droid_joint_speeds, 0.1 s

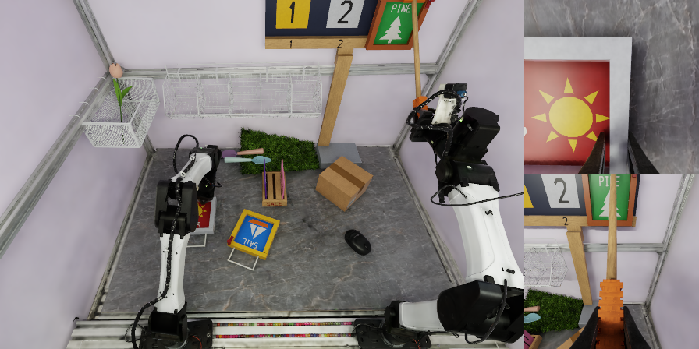R joints -11 79 86 -12 -12 -1, 444 -363 448, 100 0 -9, 0 -100 0, 21. L joints -12 138 118 -71 -15 -98, 461 289 24, -2 26 -97, 100 1 -1, 21. Camera -117 64 877, 63 -1 -77, -1 -100 0

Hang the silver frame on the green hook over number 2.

[0.00, 0.00, 0.00, 0.00, 0.01, 0.00, 1.00, 0.01, 0.03, 0.05, -0.07, 0.01, 0.01, 1.00]
